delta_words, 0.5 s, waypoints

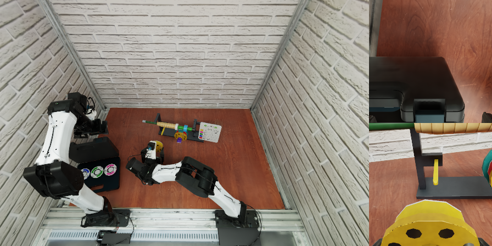R -161 775 440, 14 23 96, 99 6 -16, 76. L -431 631 438, -5 97 22, 97 0 23, 92. Camera 881, 0 78 63, 100 0 0

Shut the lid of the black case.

R right 7 down 4 away 29 tipaway 2 cw 3 tipright 3 close 7 L right 0 tipaway 0 open 1
